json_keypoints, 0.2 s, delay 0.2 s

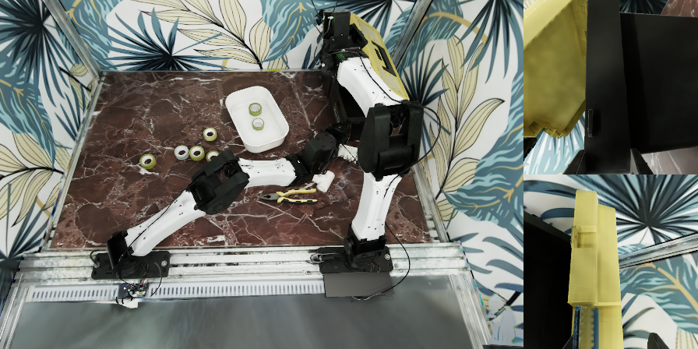R 564 -327 275, 76 -54 -36, 1 -55 84, 45. L 379 -317 116, 77 -64 -6, -5 4 -100, 32. Camera -174 -34 842, 47 -2 -88, -3 -100 1
{"right": {"points": [472.6, -262.3, 318.5, 563.4, -309.5, 247.9, 563.7, -345.2, 302.3]}, "left": {"points": [286.6, -240.7, 123.2, 377.7, -316.0, 90.1, 380.2, -317.8, 142.0]}}

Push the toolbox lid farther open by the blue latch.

{"right": {"points": [470.3, -320.5, 365.7, 564.2, -352.5, 291.0, 567.3, -393.8, 340.3]}, "left": {"points": [286.5, -240.7, 123.2, 378.0, -316.2, 96.1, 379.9, -317.6, 136.0]}}
